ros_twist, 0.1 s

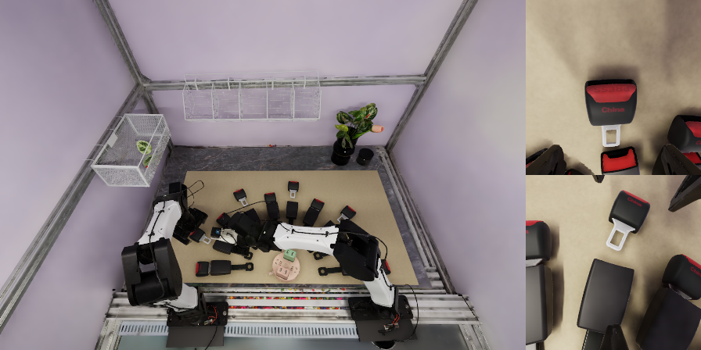R 224 203 75, 23 62 -75, 97 -15 17, 0. L 270 340 76, 9 -6 -99, 85 -52 10, 76. Camera -111 69 912, 61 0 -79, -3 -100 -2

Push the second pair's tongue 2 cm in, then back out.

right_twist: {linear: {x: 0.000, y: 0.000, z: 0.000}, angular: {x: 0.00, y: 0.00, z: 0.00}}
right_gripper: {position: 0.000}
left_twist: {linear: {x: 0.004, y: 0.001, z: 0.002}, angular: {x: 0.00, y: 0.00, z: 0.00}}
left_gripper: {position: 0.076}
